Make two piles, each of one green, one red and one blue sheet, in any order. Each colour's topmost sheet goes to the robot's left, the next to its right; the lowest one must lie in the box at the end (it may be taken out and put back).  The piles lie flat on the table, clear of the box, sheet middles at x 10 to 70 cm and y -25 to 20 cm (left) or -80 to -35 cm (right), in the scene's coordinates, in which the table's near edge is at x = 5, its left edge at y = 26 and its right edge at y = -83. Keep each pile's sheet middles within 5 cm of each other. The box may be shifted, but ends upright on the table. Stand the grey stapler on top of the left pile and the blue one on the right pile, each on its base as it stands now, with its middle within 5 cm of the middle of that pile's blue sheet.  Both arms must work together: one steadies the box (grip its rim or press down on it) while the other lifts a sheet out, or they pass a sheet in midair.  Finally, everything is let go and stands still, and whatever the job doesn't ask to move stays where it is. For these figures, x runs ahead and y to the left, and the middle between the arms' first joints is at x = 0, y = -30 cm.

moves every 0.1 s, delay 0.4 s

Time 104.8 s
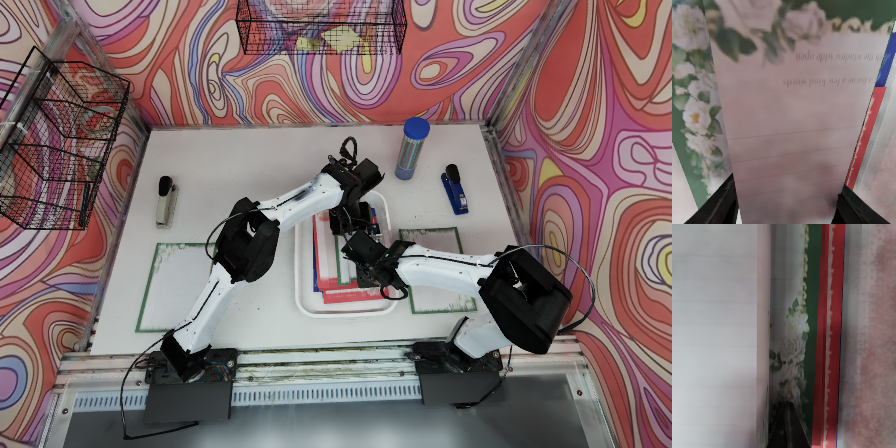C561 R530720333498596528599499512000 L516719364517599502598483511053

R509465483498502498500 L474408496503501498494
R510480488498502497500 L450412490503501499494
R507486493 L433408491505501497504
R504488497 L416422491506502496500
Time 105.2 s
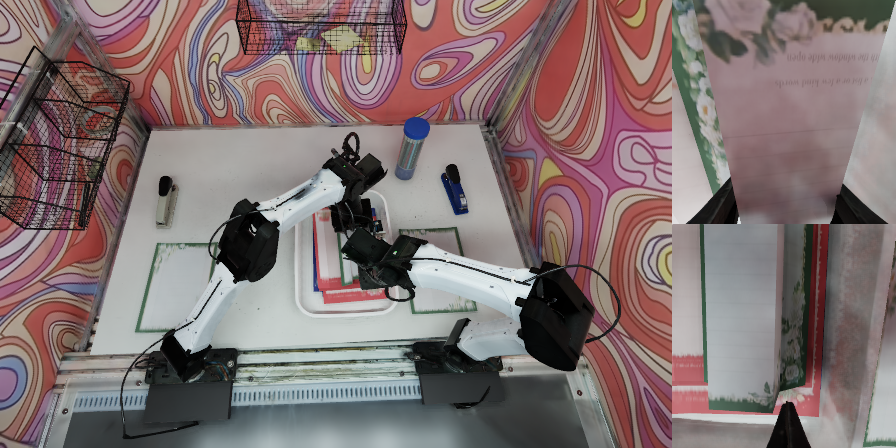C561 R529703328495596528599501514000 L517710364517598500598483510051

R501488499 L409442492507503496500
R499488501503501502500 L409465490506505497500
R498488501503501503500 L414477492506506497500
R498489502503501503500 L418479494507507496500
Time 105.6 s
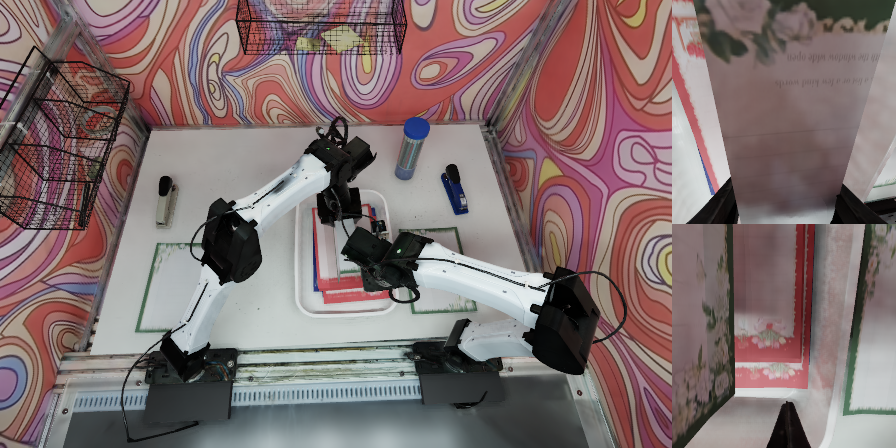C561 R532701325500597525599497513000 L501694360516599497598485512051

R500493502 L418478495509508496500
R501497501 L427487494510508496500
L437499493510509497500
L462514496509509497500
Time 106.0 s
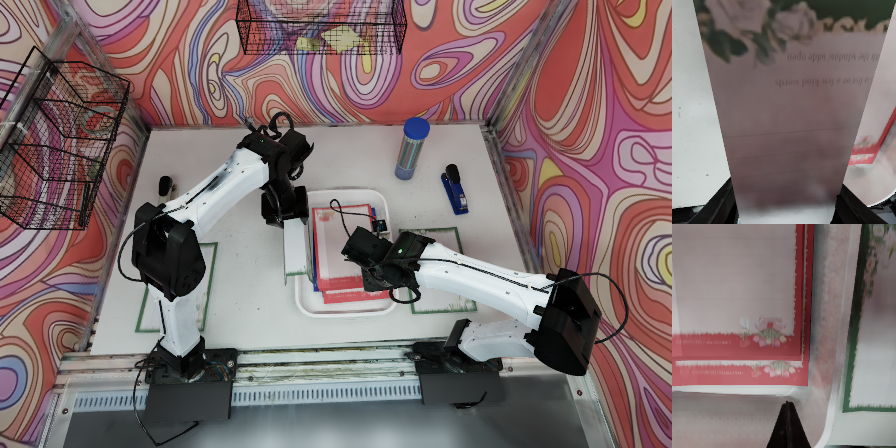C561 R531699325497597526599499513000 L471692355514599493598487515051

L481522501509508497500
L494525507511507497500
L499524510511505497500
L501518512511504497500
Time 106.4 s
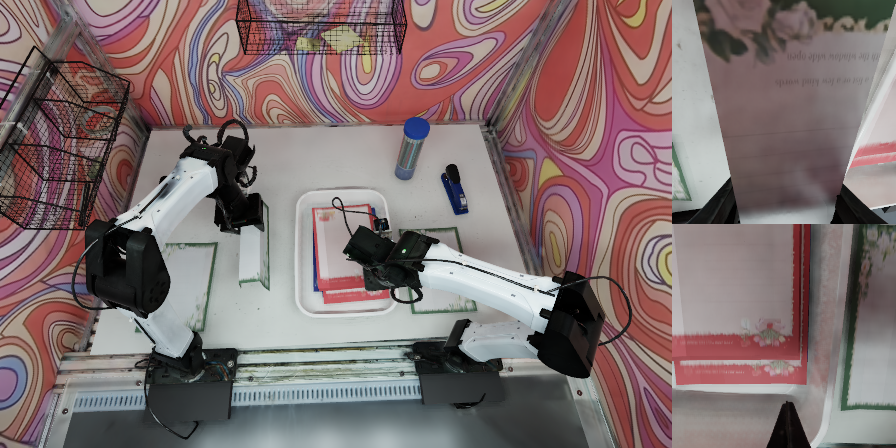C561 R532698325498596527599499512000 L449697350515599492598486514051

L501513514510503497500
L500508513510503498500
L500505512509503498500
L499498510508502499500
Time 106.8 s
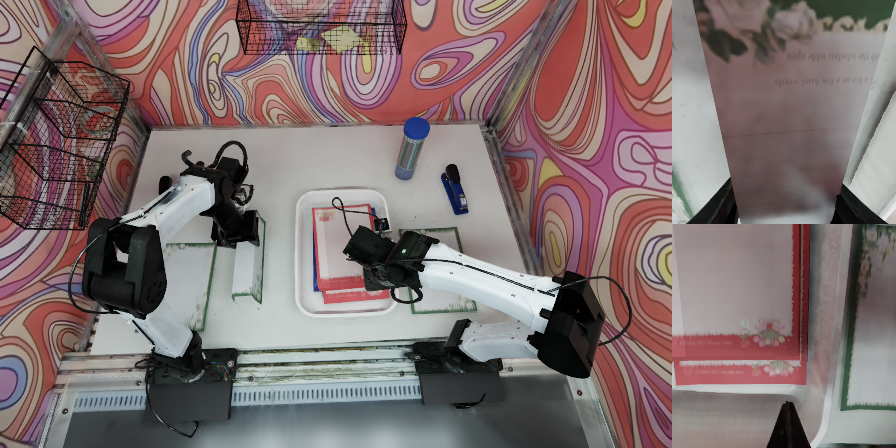C561 R532698326498596527599499512000 L448710348516598492598485510051

L498493508507502499500
L498489507506502499500
L498488505506502499500
L497487505505502499500
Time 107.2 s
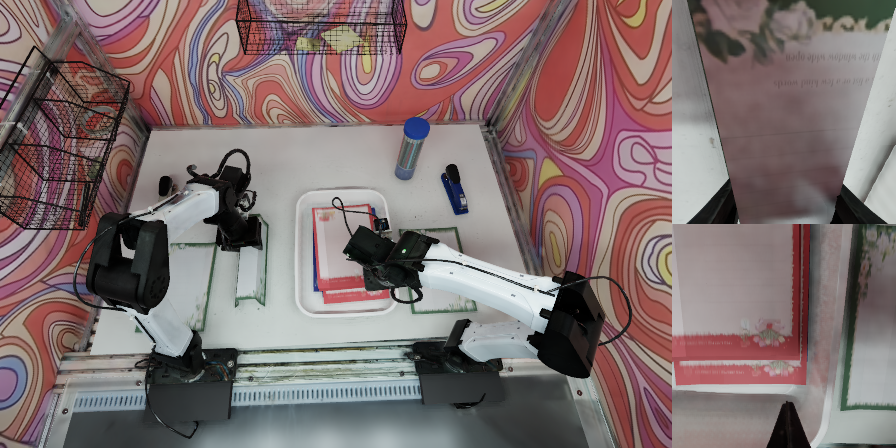C561 R532698326498596527599499512000 L448716350517598495598484509051

L497487504505502499500
L497487504505502499500
L498488503504501499500
L499490502503500500500
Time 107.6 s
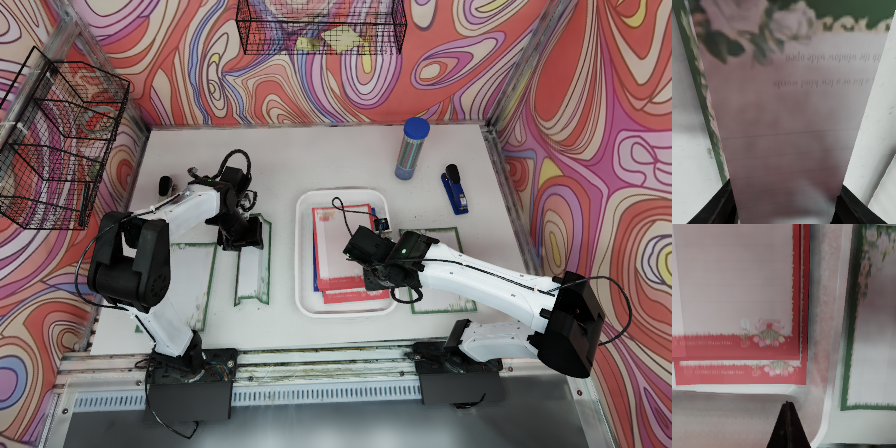C561 R532698326498596527599499512000 L448717351517598496598483508051

L499495500
hold
hold
hold
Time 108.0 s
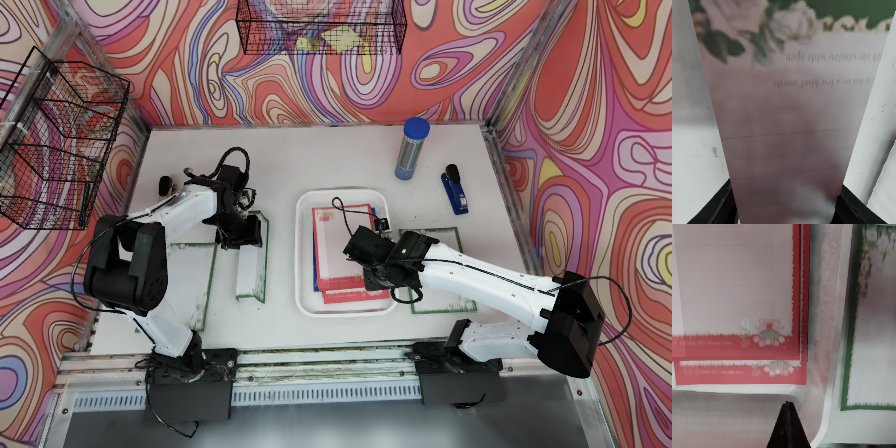C561 R532698326498596527599499512000 L448714352518598500598482506051

hold
hold
hold
R499505508500500499500 L500500502501500500540
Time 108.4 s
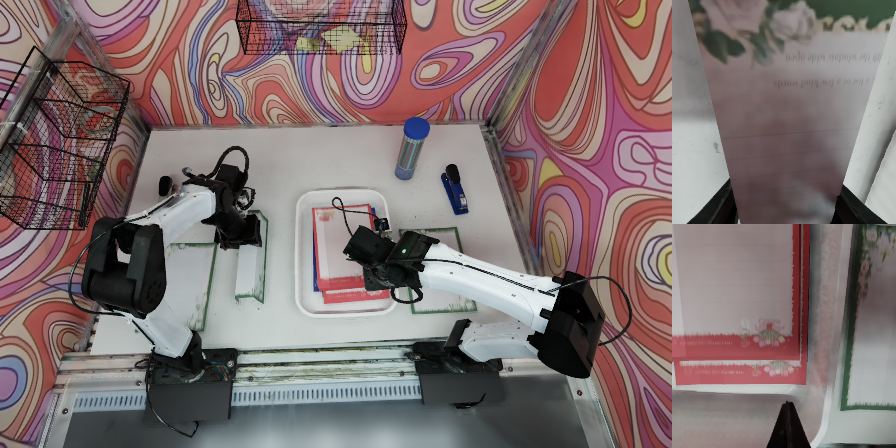C561 R532698326498596527599499512000 L448714351518598500598482506050

R499509517 L500499502501500500540
R499512523500501497500 L505489502501500500524
R498514525499500496500 L509478503
R497510517 L525460506
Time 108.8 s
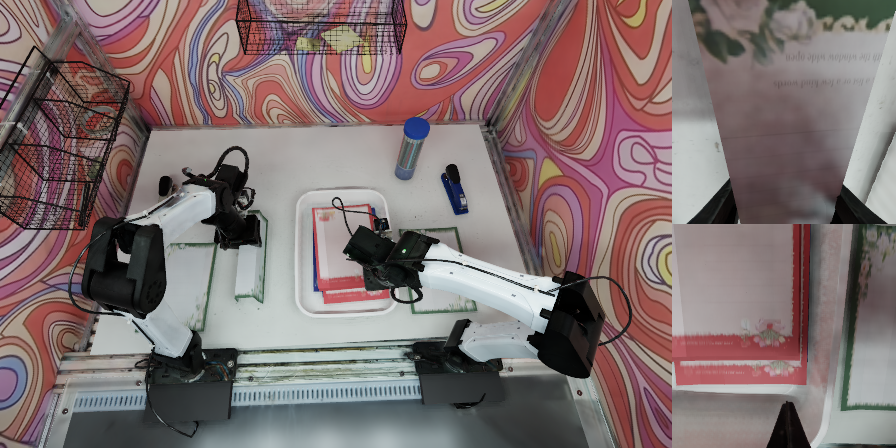C561 R531698326497596527599499512000 L448714351517598500598483506067

R496503511 L540447507501498499500
R497500506 L561458507499497500500
R498500504 L572475505497495500500
R498500504 L578499503493493502500
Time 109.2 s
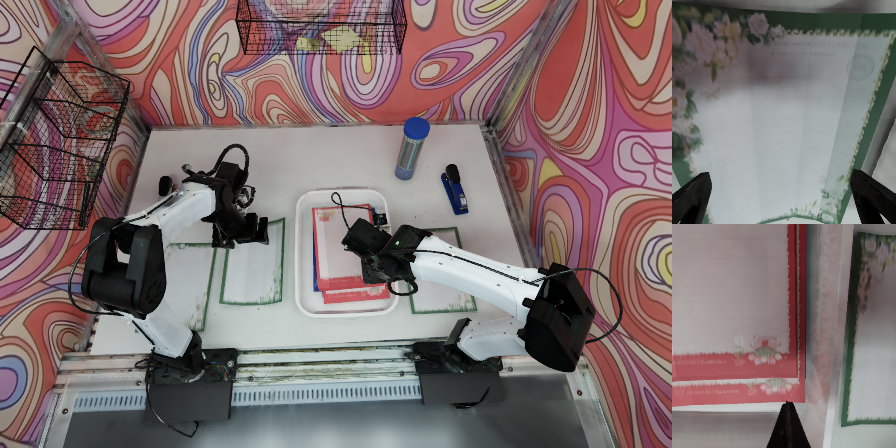C561 R531702331501596526599496511000 L449709353517599501598483506090

R499500503 L579514504492491503500
R499500503 L573519507493490503500
R500501502 L568518509496490503500
L551517508497491502500
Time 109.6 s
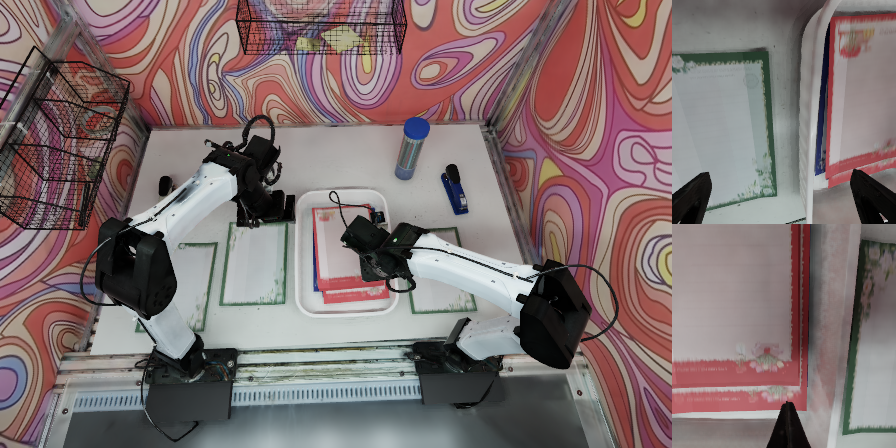C561 R531702332500596527599497512000 L474694358521598505598479502090

L536517506497493503500
L516515502497494503500
L505513502497495503500
L500511500498497503500
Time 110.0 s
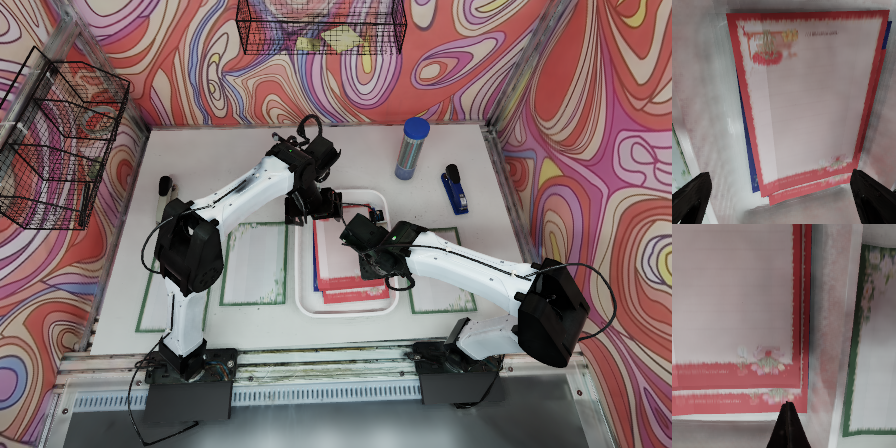C561 R531702333501596527599496512000 L499698361520598503598480507090

L500510500498498502500
L501510500498499502500
L501510500
L501510500
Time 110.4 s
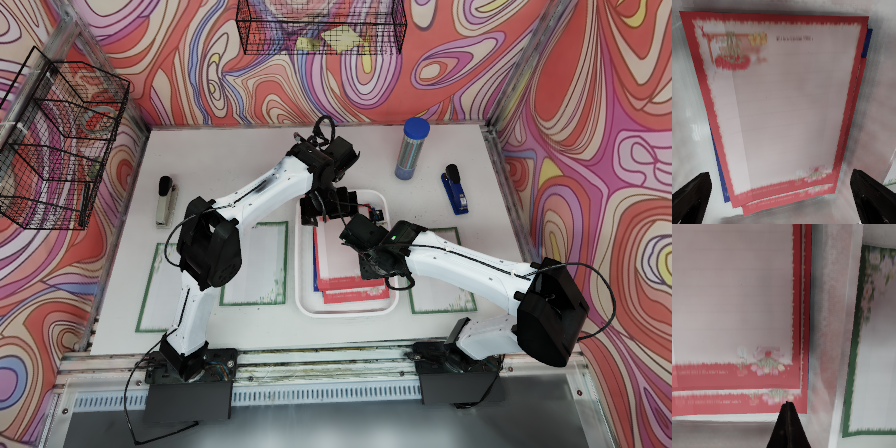C561 R530702333501596527599496512000 L502699361519598502598481511090

L501507500
L501503501
hold
hold
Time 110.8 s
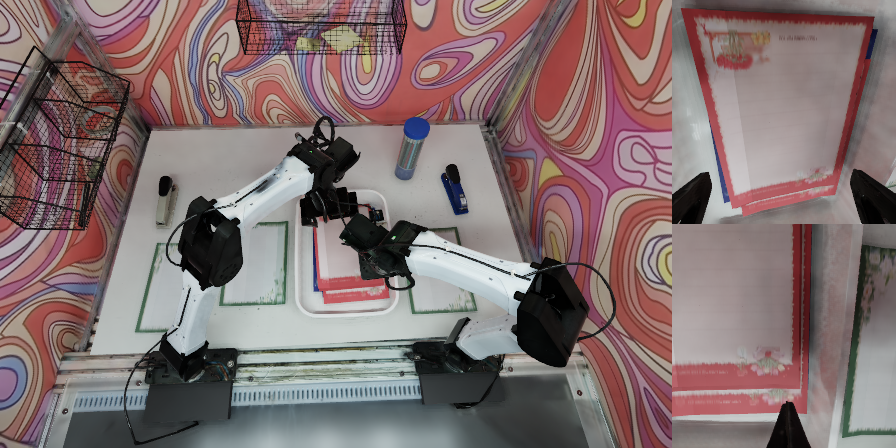C561 R530702333501596527599496512000 L502701361518598501598482512090

hold
hold
hold
R500511499 L501510499
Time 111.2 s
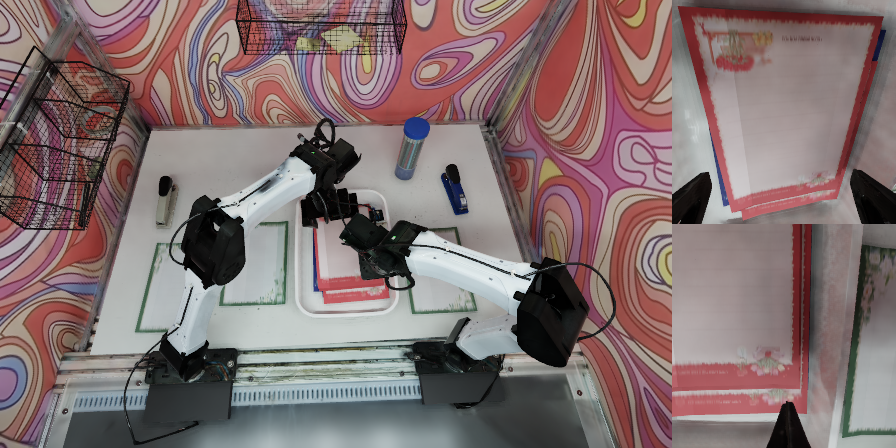C561 R530702333501596527599496512000 L502701362518598501598482512090

R501522500 L502519500
R502535499500500501500 L502531499500502501500
R504544498 L503540499
R502539499 L503539500
R497532502501499503500 L504534501
R495523503502499503500 L503525501
R496520501501499503500 L503520501
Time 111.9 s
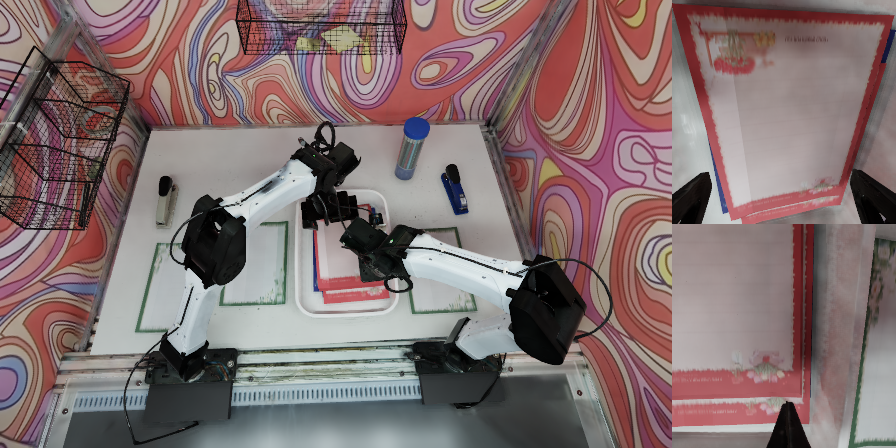C561 R532710333502597526599495512000 L502707362517599500598484512090

R498519499 L502520500
R500520498 L501522499
R502518497 L500520498
R502514497 L500517498
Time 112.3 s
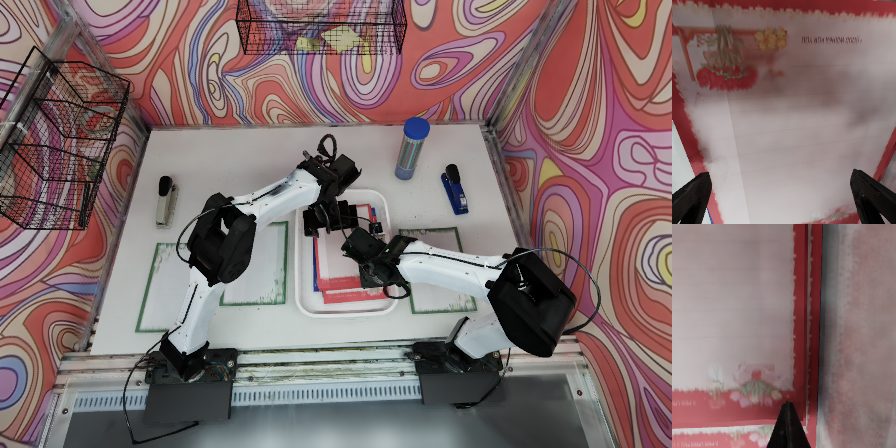C561 R531718334501596527599496512000 L503715362516599500598484512090

R503511496 L500512498
R504511495 L500512497
R505511495 L499512497
R505511494 L499512497
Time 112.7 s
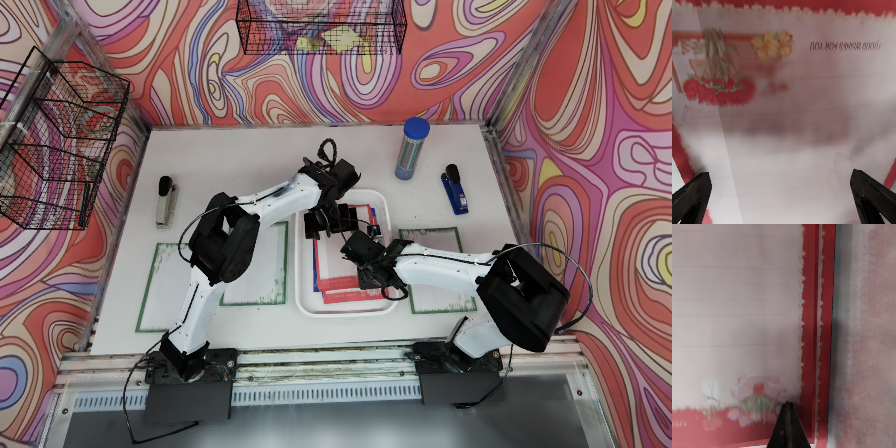C561 R530721334499596528599498512000 L503719362517599501598483512090

R505511494 L499511496
R505510494 L499511496
R505510494 L499511497
R506510494 L499510496
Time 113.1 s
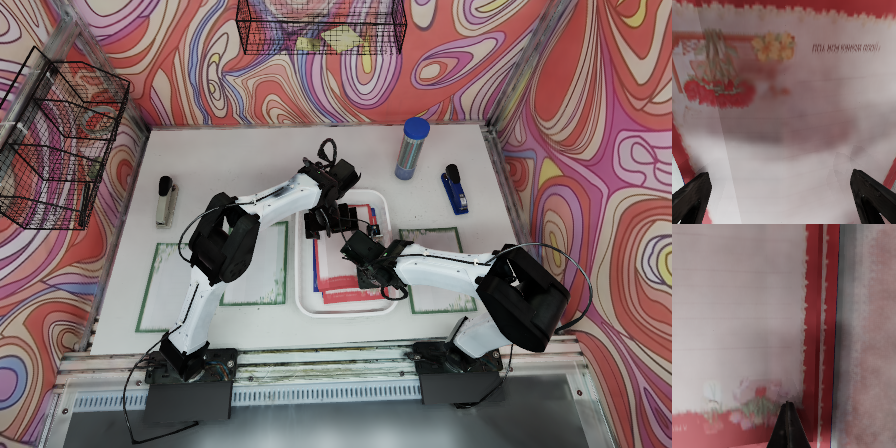C561 R530721334498596529599498512000 L503719363517599501598483512090

R506510494 L499510496
R505510494 L499509496
R506510493 L499509496
R506510493 L499509496
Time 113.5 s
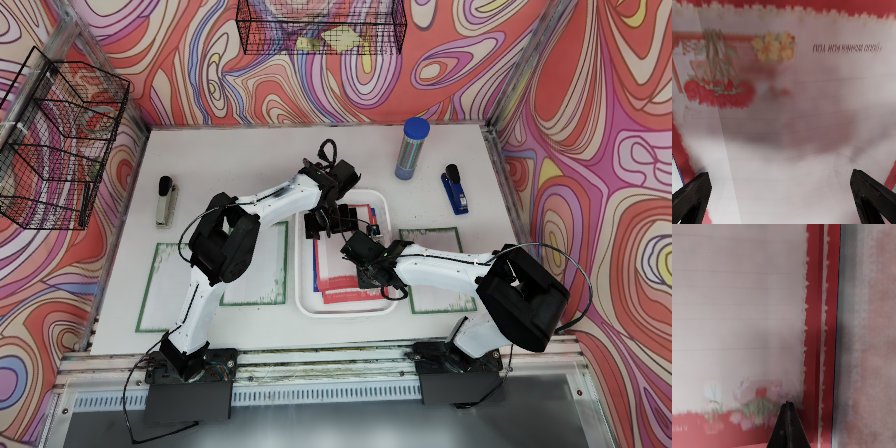C561 R530721335498596529599499512000 L503719363517599502598483512090

R506510493 L499509496
R506510493498499498500 L499509496
R506510493 L499509496
R506510493498499498500 L499509496
R506510493498500498500 L499509496
R506510493498500498500 L504510497
R506510493498500498500 L509511497
R506510493498500498500 L519509498
R506510493498500498500 L528507499
R506510493498500498500 L537506499498502498500
R507510493497500498500 L541505498498501496500
R508510492497500497500 L530507497498501496500
R507510492497500497500 L519508496498500497500
R508511491497500497500 L509508495497500498500
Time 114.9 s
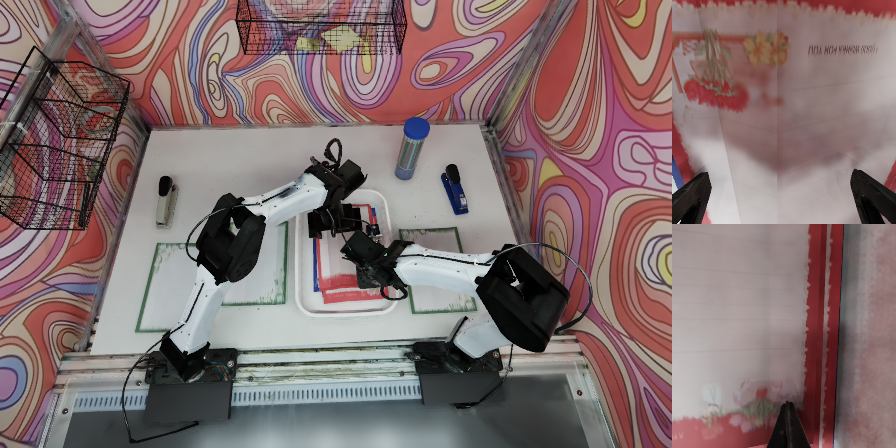C561 R529721335497596529599499512000 L507719363513599502599487511091

R508511492497500497500 L507508496497499498500
R508511491497500497500 L507508496497499498500
R508510492497500497500 L507508496497500498500
R508510492497500497500 L507508495497500498500
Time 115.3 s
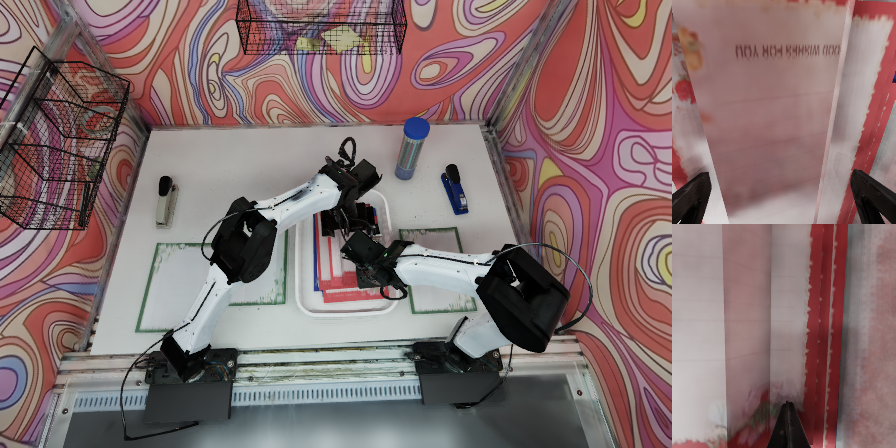C561 R529721335497595530599500512000 L513719364515599503598485509091

R508510492497500497500 L505508495497500499500
R508510492497500497500 L505508495497500499500
R508510491497500497500 L504508495497501499500
R508510491497500497500 L504508495497501499500
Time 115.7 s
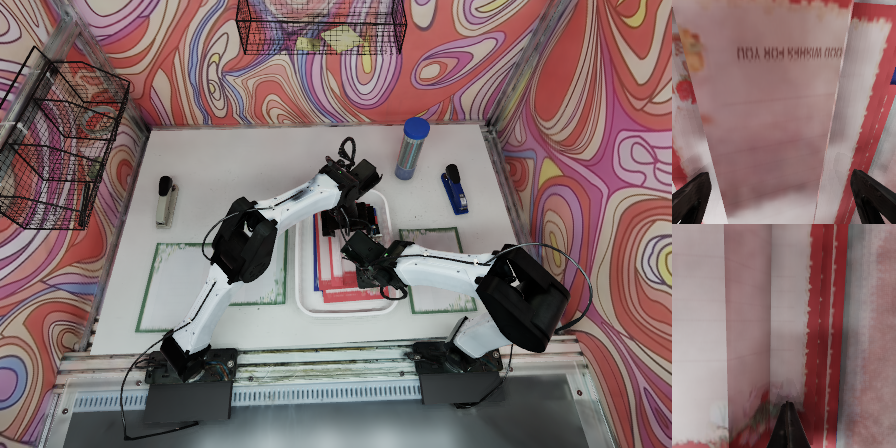C561 R529721335497595530599500512000 L514719364515599503598484510091

R508510492497500497500 L503508495497501499500
R508510492497500497500 L503508495497501499500
R508510492497500497500 L503508495497501499500
R508510491497500497500 L503508495497501499500
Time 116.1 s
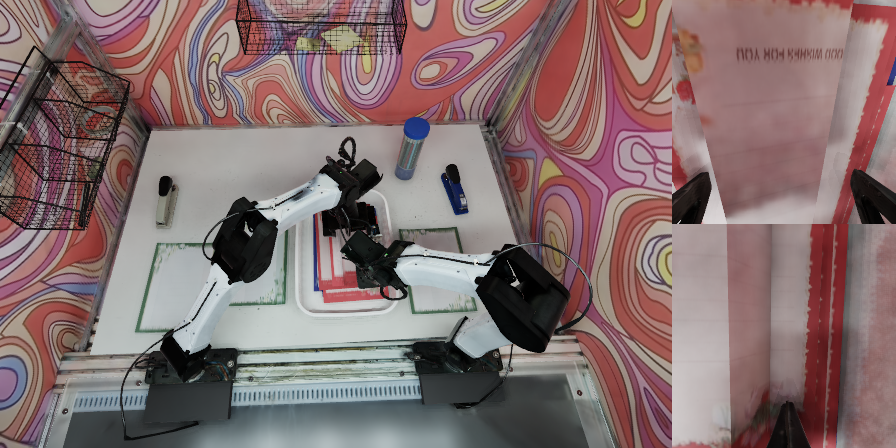C561 R529721335497595530599500512000 L514719364516599503598484511091

R508510491497500497500 L503508495497501499500
R508510492497500497500 L503508495497501499500
R508510492497500497500 L503508495497501499460
R508510492497500497500 L502508495497501499460
R508510491497500497500 L502507495497501499473
R508510491497500497500 L497506495498501501492
R508510491496500497500 L497506495498501501492
R509510492496500497500 L496506495498501501493
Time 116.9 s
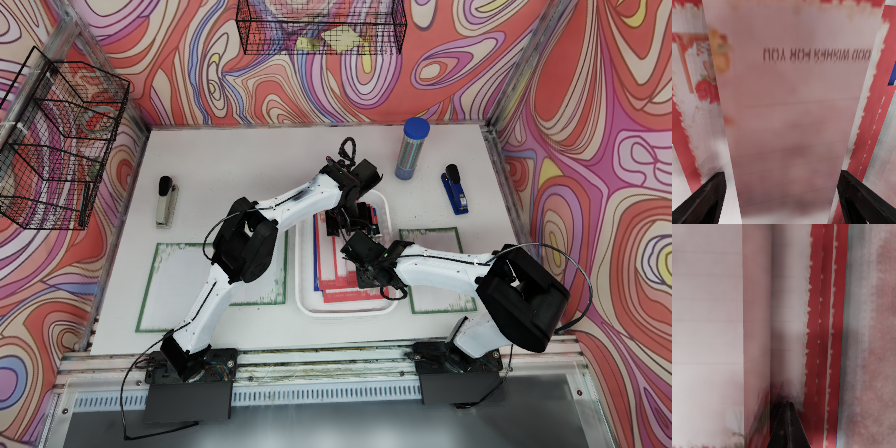C561 R529721335496595530599500512000 L515719364517598503598483510053

R508501489497500497500 L496506495
R508493486497500497500 L496506495
R508475480497500497500 L496494495
R507458476497500497500 L495483495
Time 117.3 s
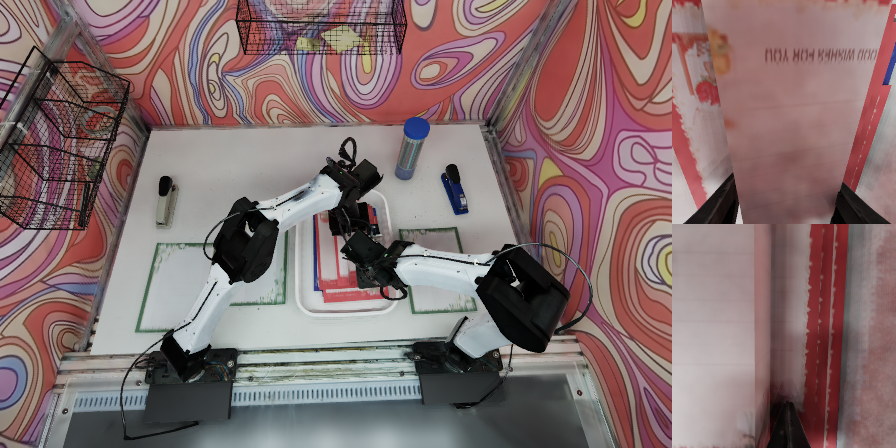C561 R529721335496595530599500512000 L515719364517598503598482510053

R504443477 L494462495
R501437481 L494441497
R505450483 L483421496501500501494
R510464484499503497500 L470410493502500502494
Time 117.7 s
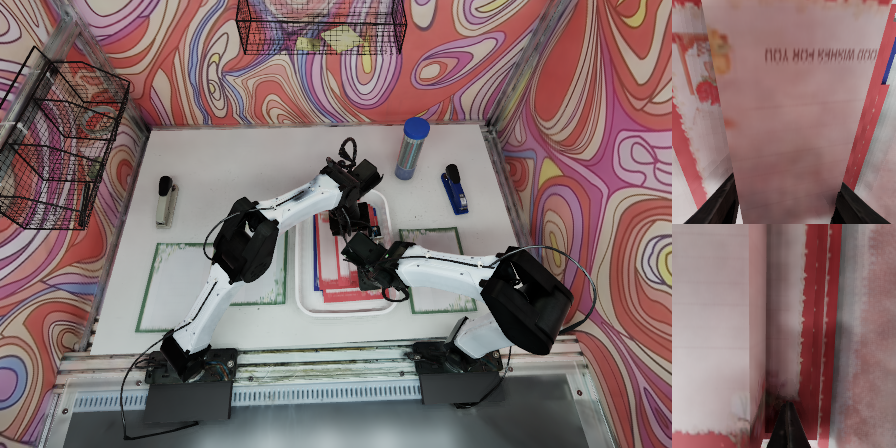C561 R531718331500596526599497514000 L516719364518598502598481510053

R512479489499503496500 L445415486502500504495
R509485494500502498500 L428411483503501503505
R506487498 L410425483505501503500
R502487500503501501500 L402444483506501503500
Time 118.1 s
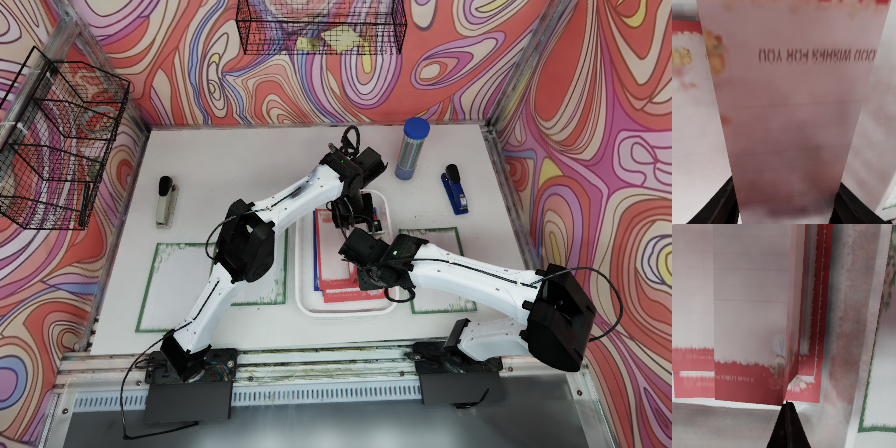C561 R529702327497596527599499514000 L517707363519598500598481510051

R500487501503501502500 L400467481505502505500
R500487502504501502500 L406478484505504505500
R499489502503501502500 L409481487507505504500
R500493501 L409481487508505504500
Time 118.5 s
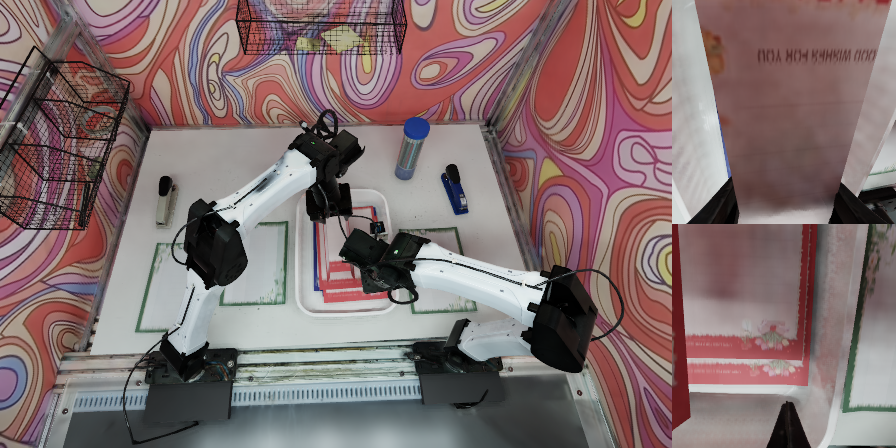C561 R531701325501597524599496514000 L494690356515599497598486512051

R500498501 L407480485508506505500
L407480484508507506500
L407483481507507507500
L406485477506508508500
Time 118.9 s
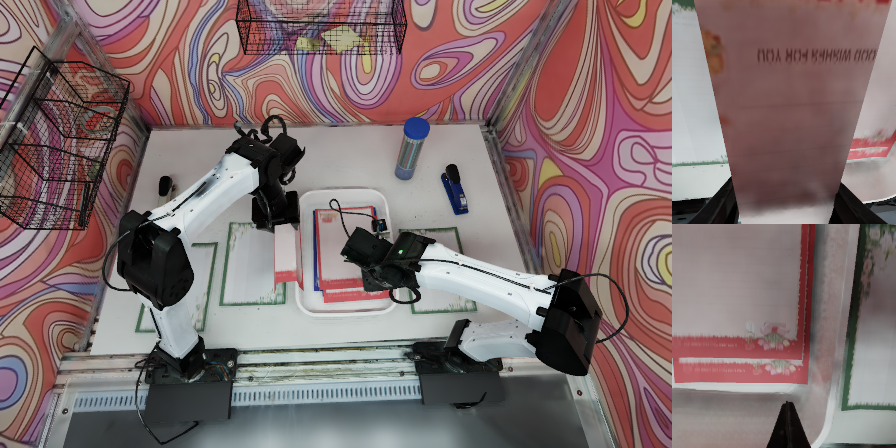C561 R531698325499596527599498513000 L466690349511599494599490514051

L406486474504509509500
L408487473504510510500
L415496473503510510500
L423505473502511509500
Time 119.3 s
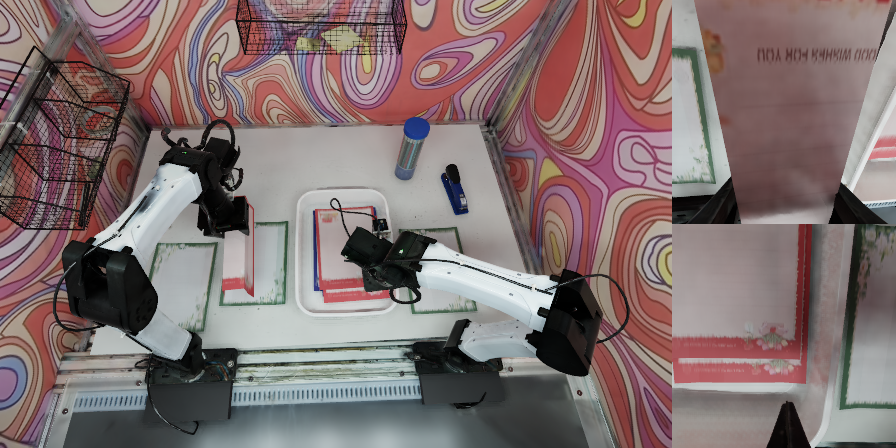C561 R531698325499596527599497512000 L438689345508600497599492515051

L447519480502511508500
L468528488504511507500
L485532495505510507500
L489532501506507506500
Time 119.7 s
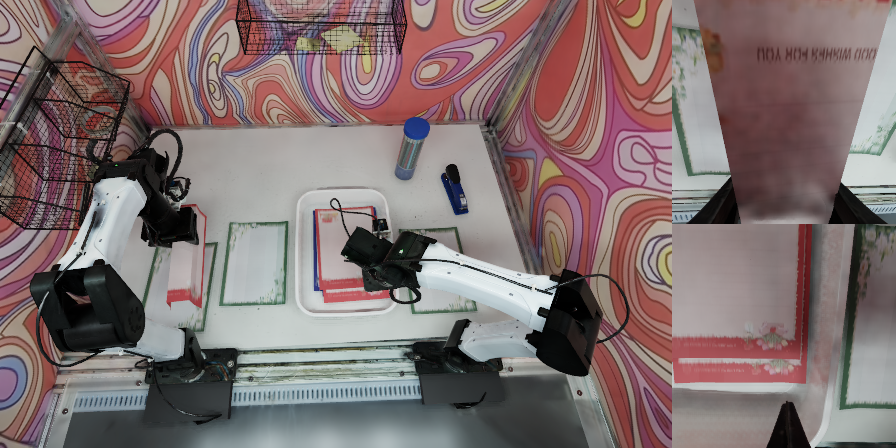C561 R531698325499596527599497512000 L410691338504600497599497516051

L489524505507504506500
L489518507507502506500
L490512506506501506500
L490509504505501506500
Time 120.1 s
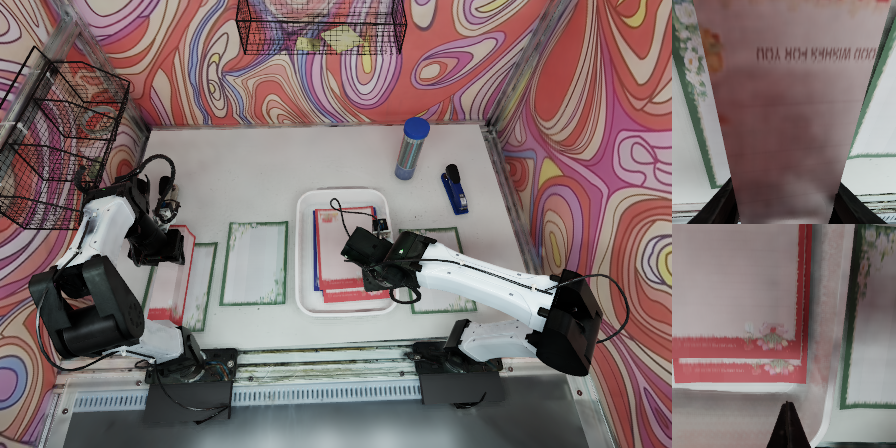C561 R531698325499596527599497512000 L405705333503600494600498508051

L491502503504501505500
L491496501504501505500
L492492500503501505500
L492491498502501504500
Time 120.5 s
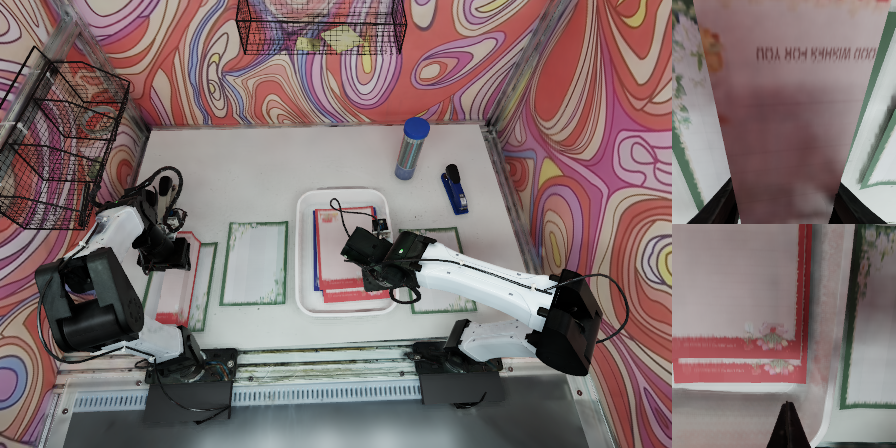C561 R531698325499596527599497512000 L405714335502600497600498507051

L492491497502501504500
L493491496502501504500
L493491496502501504500
L495492497501501503500
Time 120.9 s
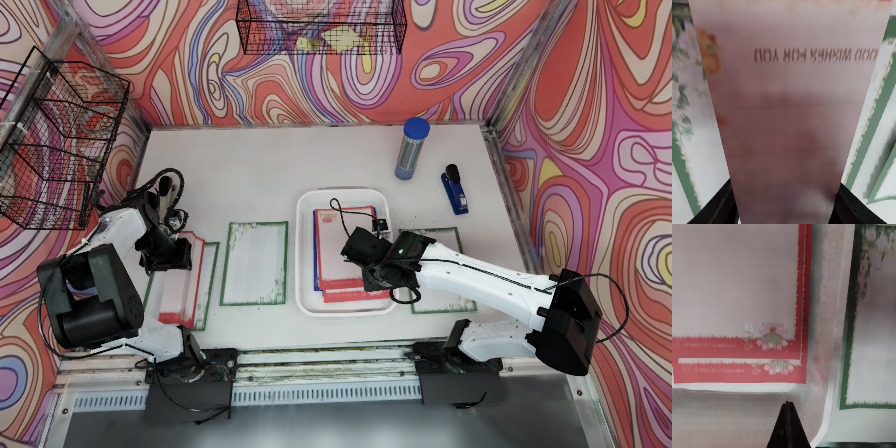C561 R531698325500596527599497512000 L404715336501600498600499507050

L497494498
L499498498
hold
hold
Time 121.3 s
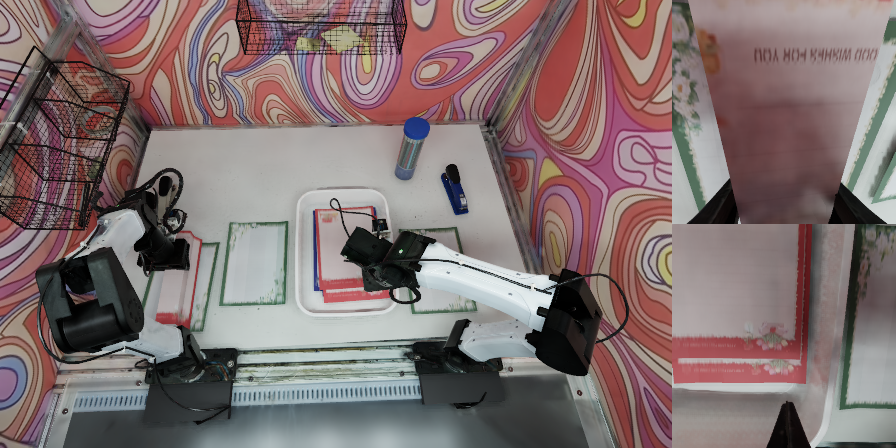C561 R531698325500596527599497512000 L403713335498600500600502506050

L500499502
L500499502
L500499502
L500499502
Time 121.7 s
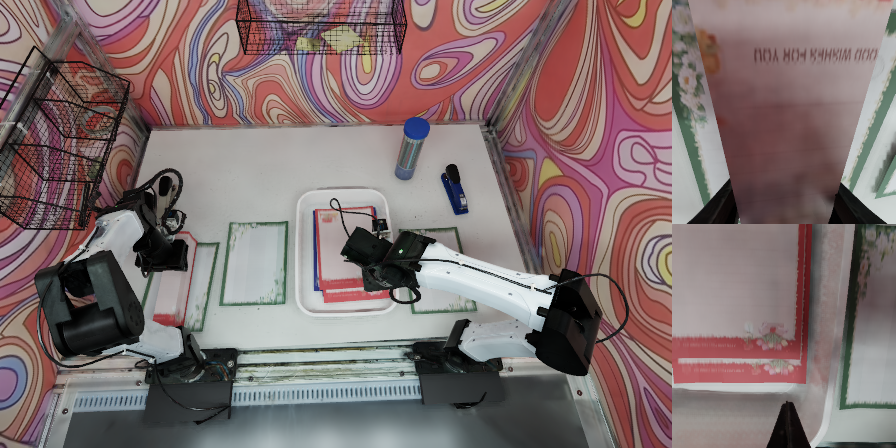C561 R531698325500596527599497512000 L403713334498600499600503506050

L500499502
L500499502
L500499502
R496501512497500501540 L500499502501499500540
R491502524494501502540 L500499502501499500540
R482505548488501505540 L504489501501499500524
R474507563484499508540 L508479500
R468509572482497510540 L523463498503499501500
R466509571481495512526 L537454494504499501500
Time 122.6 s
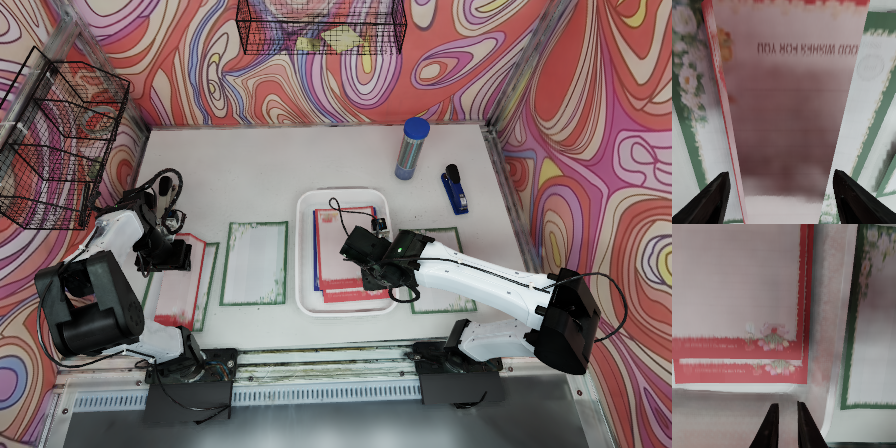C561 R531698328500597524599497511039 L402713334497600499600503506089

R472507551483494510510 L559463488505498500500
R480505532485494508500 L571477483505496500500
R491503506488495505500 L579493479504493500500
R496501494491496503500 L578503479504490501500
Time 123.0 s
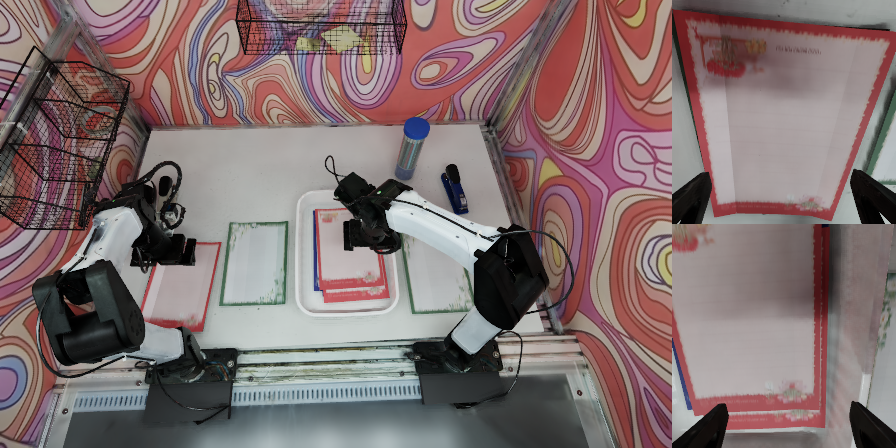C561 R521701353495599509600505505088 L408703336496600505600504504091

R501502489493497501500 L575509481505487502500
R501502492495498501500 L572509485507485502500
R500502495497498501500 L572509489509484502500
R500502497 L574506496512484502500
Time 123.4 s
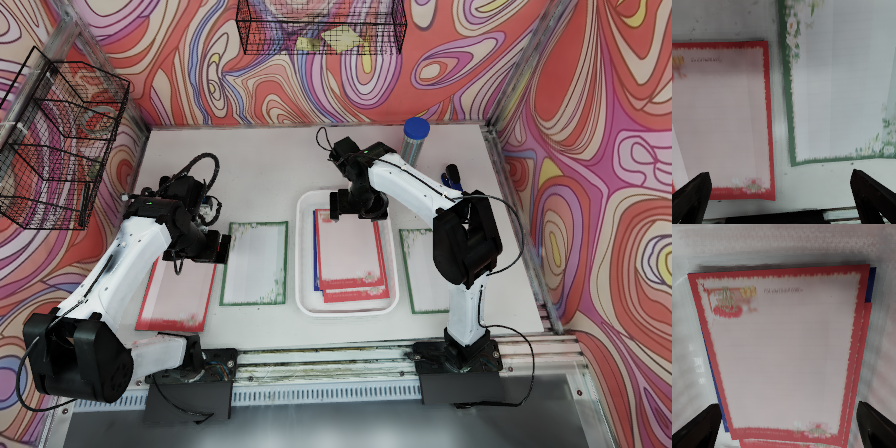C561 R516702363489599500599511507090 L435695333498599514600503496091

R500502497 L576503502513485501500
R500502498 L576504504513486500500
R501502499 L569509506510487500500
R501502499 L563512507508489500500
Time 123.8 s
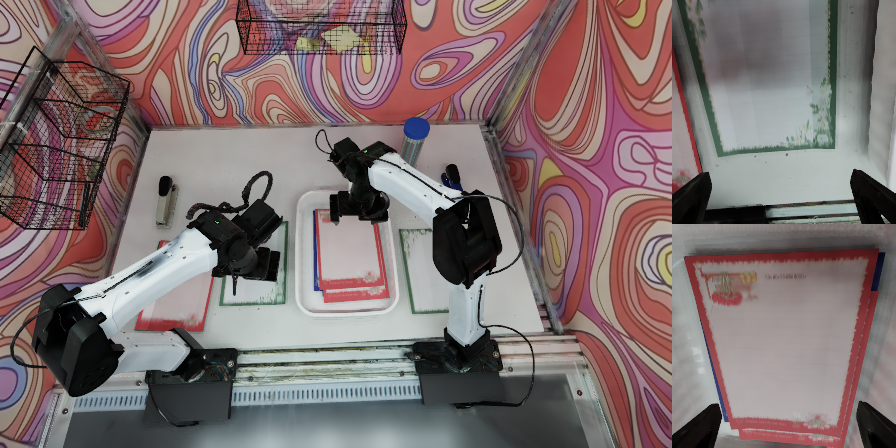C561 R516702362489599497599512508090 L461697326494598518600507497091

R501502499 L547512508506491500500
R501502500 L534511506504493501500
R501502500 L515507504503495502500
R501502500 L505505503503496502500
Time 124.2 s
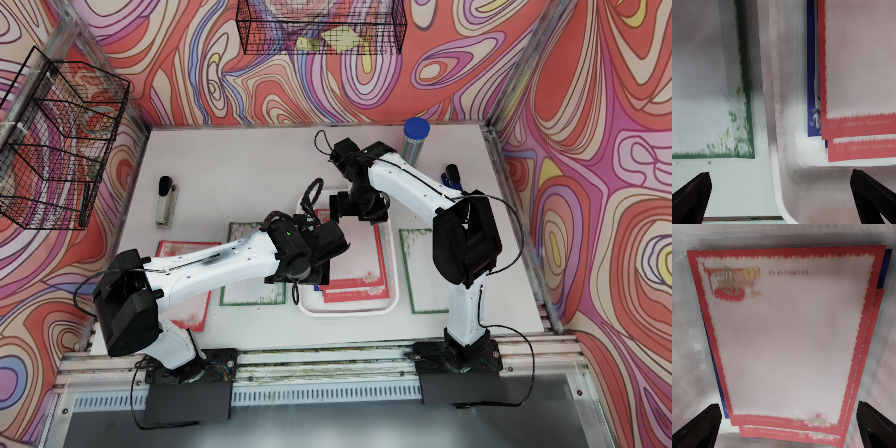C561 R516702361488599496599512509090 L487698327493596526600506504091

L497506501502497503500
L497506500502498504500
L497506500501499504500
L497506500501499504500
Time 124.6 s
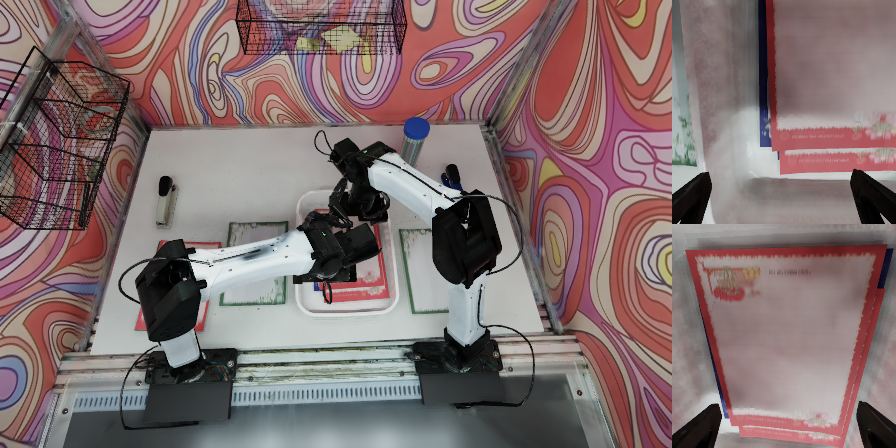C561 R516703361488599495599512509090 L496699329494596528600504509091

L497506500501499503500
L498504500
L499502500
L499502500
